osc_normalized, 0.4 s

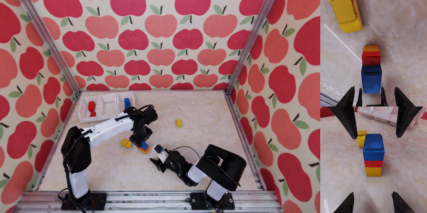R 211 -30 42, 55 73 -41, 80 -61 0, 56. L 263 34 102, 3 -4 -100, 79 -61 5, 61. Camera -132 -66 873, 64 1 -77, 0 -100 -1

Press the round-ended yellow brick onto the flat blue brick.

[0.000, 0.000, 0.000, 0.000, 0.000, 0.000, -0.18, 0.098, 0.318, 0.011, -0.063, -0.085, 0.148, -0.31]
